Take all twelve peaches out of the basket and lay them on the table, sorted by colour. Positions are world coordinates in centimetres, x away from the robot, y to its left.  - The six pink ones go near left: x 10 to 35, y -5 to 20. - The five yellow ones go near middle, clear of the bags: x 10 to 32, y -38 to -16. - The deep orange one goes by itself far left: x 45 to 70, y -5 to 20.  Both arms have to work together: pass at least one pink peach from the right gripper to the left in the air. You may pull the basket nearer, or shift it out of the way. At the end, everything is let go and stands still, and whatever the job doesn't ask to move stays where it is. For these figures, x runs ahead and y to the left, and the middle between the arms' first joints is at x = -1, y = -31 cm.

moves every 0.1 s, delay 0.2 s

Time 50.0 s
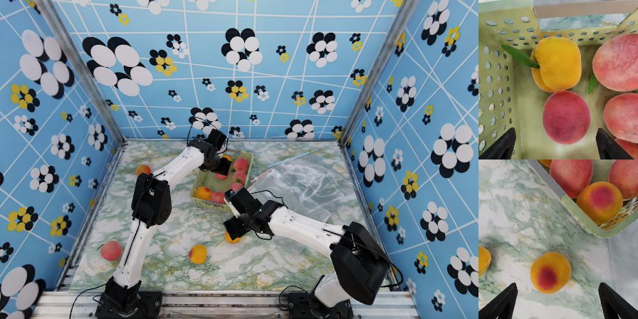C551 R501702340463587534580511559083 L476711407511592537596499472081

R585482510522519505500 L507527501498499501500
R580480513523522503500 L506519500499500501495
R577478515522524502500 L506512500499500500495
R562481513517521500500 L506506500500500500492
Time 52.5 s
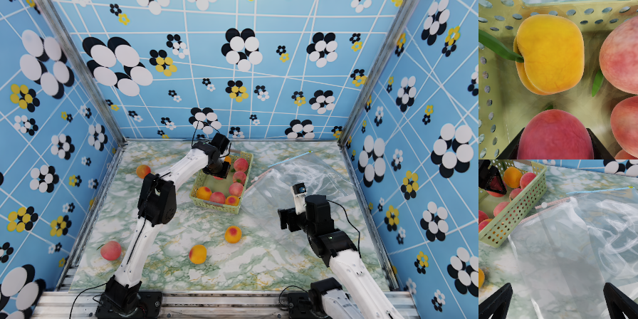C551 R543692349475566571595503531091 L477714406509594532596500473057

R424496526481473503496 L434440465504496499500
R425500522477474503500 L421459464504493499500
R428504518474476502494 L417481462502492499500
R430506516473477501500 L421493463502492499500
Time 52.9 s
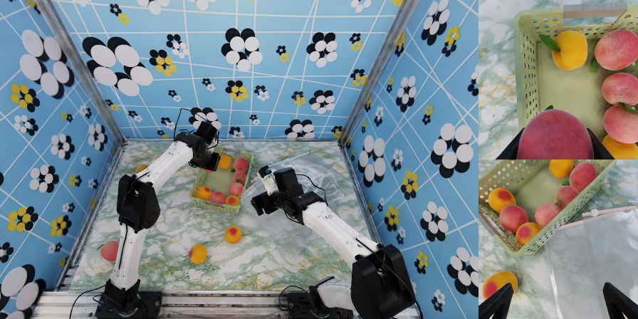C551 R519693362457577547583512555089 L464695399509593536597500476057

R432506515474479501500 L425494465503491499500
R433506514475481501500 L426492465504490499500
R436509515480483502500 L427489467506488498500
R439511515484485502500 L427489467506487498500
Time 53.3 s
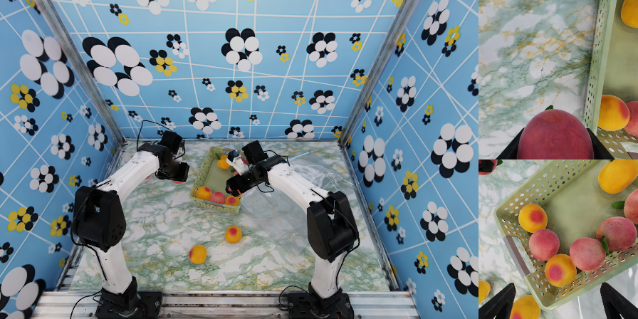C551 R494695375449583521569526567085 L435696385501595532600502491057

R453518507487488502500 L427492469507485499500
R464522500489491501500 L427495471508484499500
R484519489490494499500 L427502474509482500500
R494510488492496499500 L426507478510481501500
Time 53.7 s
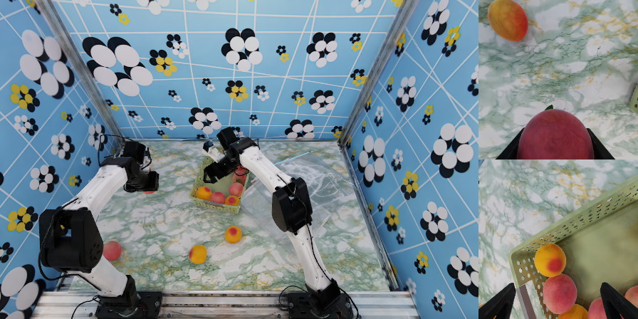C551 R472698386444582507559534573085 L408695373494594533599502511057

R501503487493497499500 L440522481508485501500
R501499491495497500500 L454534482506488500500
R501501492496497500500 L478538489504495500500
R501504492495497500500 L492535496504500500500
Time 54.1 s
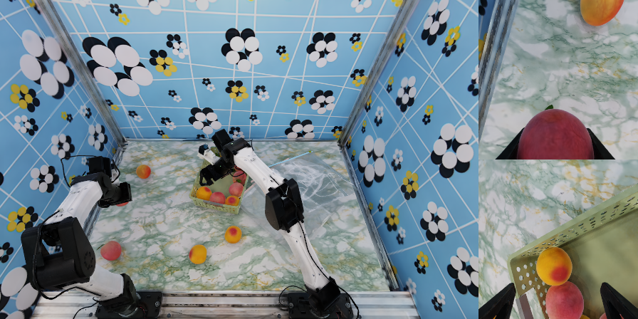C551 R469701385444583502558537573085 L384702362485593532593503535057

R502506493495498500500 L500529504504503500500
R501504495497499500500 L501525505504503500500
R501501498 L502520502503502499500
L503518499502502499500
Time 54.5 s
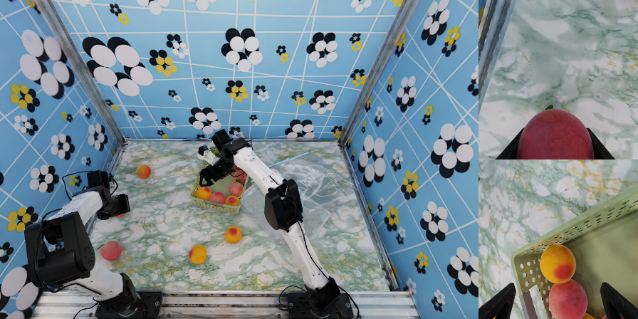C551 R469702384444583498556539573085 L380714359484594531592503539057

L503512499502502499526
L503508499502502499526
L502504500502502499515
L503503499
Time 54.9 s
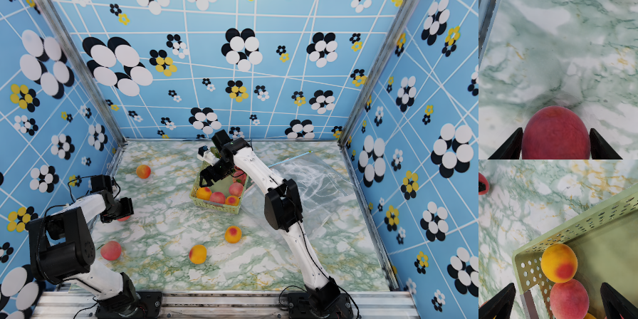C551 R469702383444583497555540573085 L380719358484594530592503539067

L503503498
R500497501 L503503497
R500496501 L503502498
R500496501
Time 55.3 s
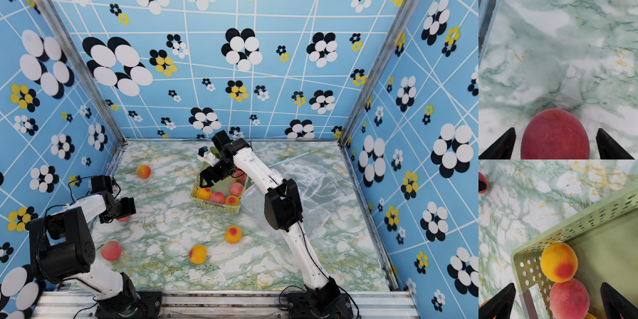C551 R469703383444583497556540573085 L381720359484594532592502538082

R500496501
R500496502
R499495501
R499495501
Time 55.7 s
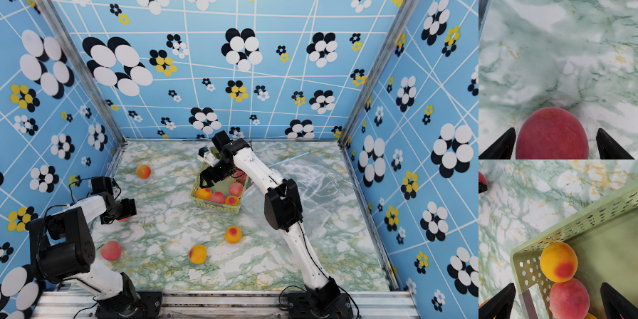C551 R469703383445583497556540573085 L381721358486594532593501537082

R500496501
R500496501
R500496501
R500496500
R500496500
R493507501499502500495
R487519501498504499495
R482530499497503498500
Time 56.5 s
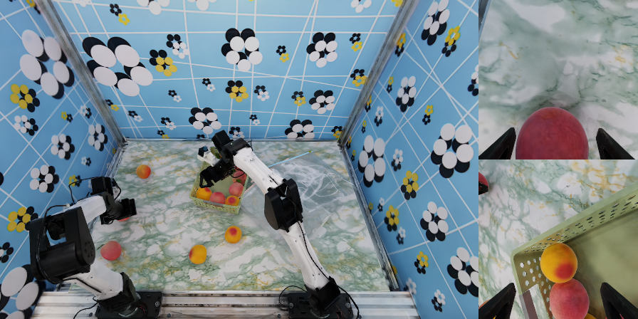C551 R469703383444583497556540573085 L381721358486594532593501537082

R479542496496501497500
R481550494496500496500
R485554494495500495500
R490549496496500495500
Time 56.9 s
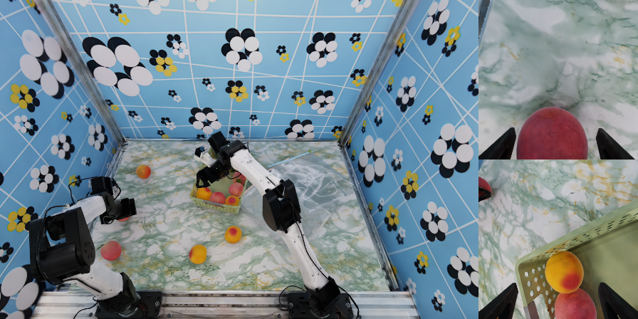C551 R464704382443582498555540573080 L381720359486593533593501537082

R493544496496500496500
R496538497496501496495
R499534497496501496495
R499530497496501496492
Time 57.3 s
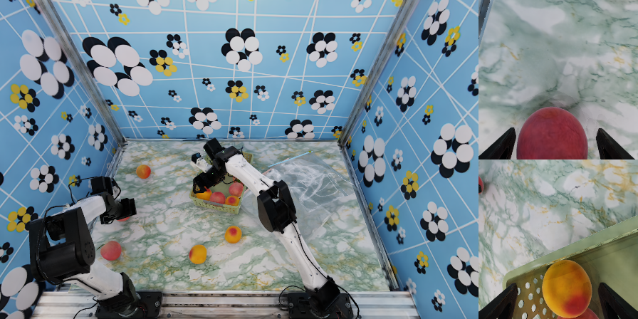C551 R461711381443582497555541573079 L381720359486593533593501537082

R499530497496501495492
R500530496495501495492
R500530496496501495492
R500524497496501496492
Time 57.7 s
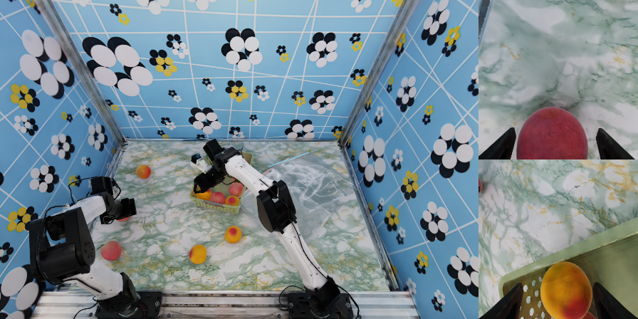C551 R461712381443582497555541573068 L381720359486593533593501537082

R500512498498501498492
R500503500500500499492
R500500500500500500492
R500500500500500500492
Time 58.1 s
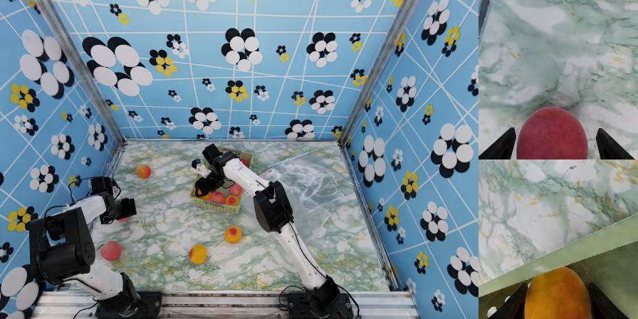C551 R461719380446584494557541571059 L381720359486593533593501537082

R500500500500500500492
R500500500500500500495
R507487499500502499495 L505489484494499498500
R514473498500504497506 L509479469489497496500
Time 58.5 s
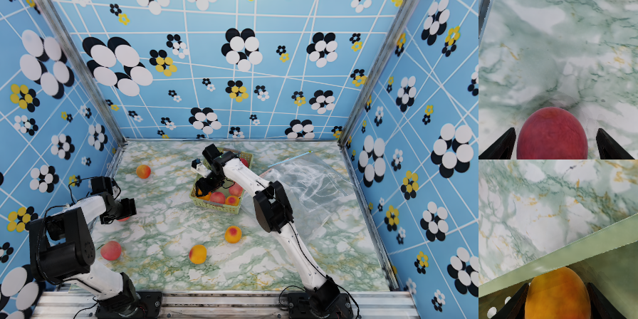C551 R461719380446584494557541571056 L381720359486593533593501537082

R521448498502509496500 L509452474494495497500
R526423499505512495500 L506431487501492500500
R528402493508515496500 L522428512508497501500
R528393488511516497500 L540437527509502501500
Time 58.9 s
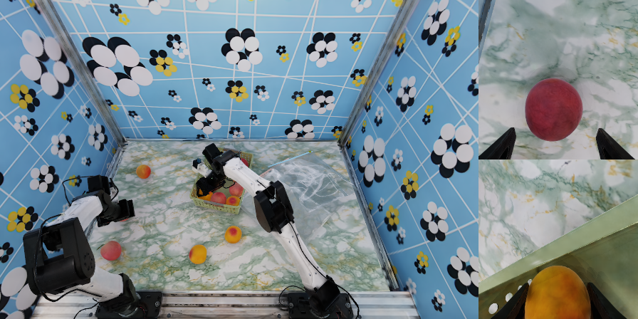C551 R463716380450586495561539569056 L383712353487595528592501539082

R529414467509516495500 L561461537506507498500
R529443447506515492500 L567477541504507497500
R533478427503513490500 L566489544504504496500
R532494424505511491500 L566495548504502496500
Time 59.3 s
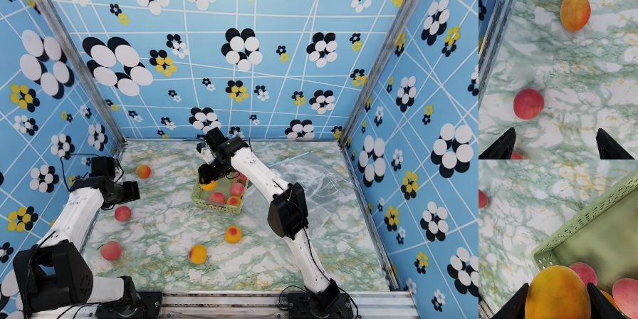C551 R469691378452587510571531563056 L394691361487590541594498534082

R532499427509510494500 L566496550506499496500
R527495435513509499500 L567494555509497495500
R519499441516506504500 L568496556510495494500
R514506444517503508500 L568498557510494493500
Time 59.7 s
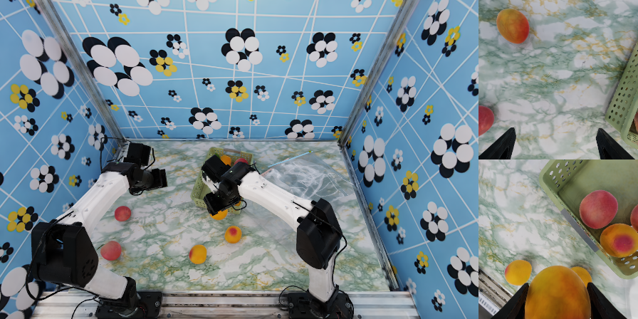C551 R481690347468594511579520558056 L418689374495590544597493525082

R511527458514503507500 L568503556509493493500
R509543471512503505500 L568507555508493493500
R504547490509505504500 L569511554507493493500
R502543500507506503500 L570514554506493493500
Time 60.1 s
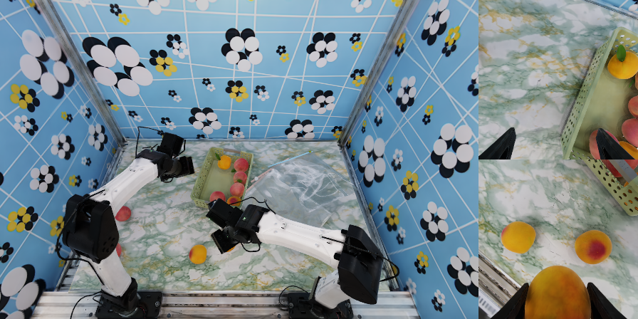C551 R489697323469593520578513562056 L441689389501587550596486524082

R495528507506505505500 L565517552507494494500
R494522508506504505500 L560520550507495494500
R497517506504503504500 L542526539504496496500
R501515504503502502500 L530529532503496498500
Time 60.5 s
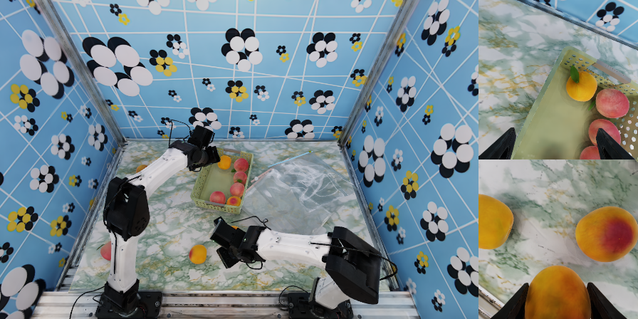C551 R493715318472593524580508560056 L466693407506583556594476525082

R501509504503502502526 L515523519501496500500
R501504504503501501526 L508515512501497500500
R501500503502501501515 L504508507
R501499503 L504505506
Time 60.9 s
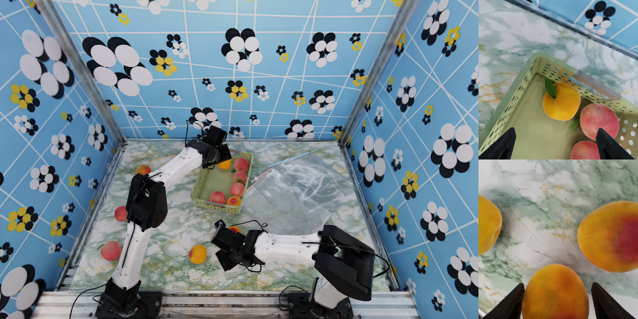C551 R492720318472593525580508559067 L475699415507582557593473526082

R502499502 L504505506
R502499503 L504505506
R502499502 L503507504
R502499502 L503509501
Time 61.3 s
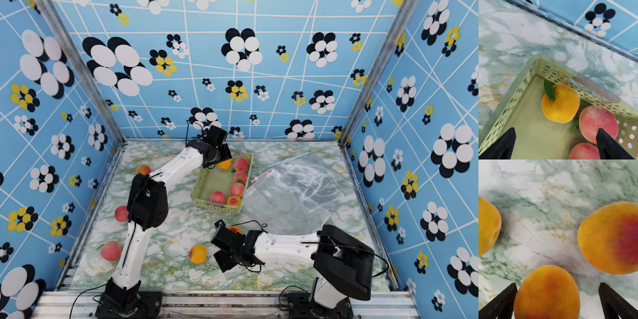C551 R492721318472593525580508559082 L475699416507581558592472528082

R502498501 L503507500
R501498501 L502502501
R500497501
R500497501
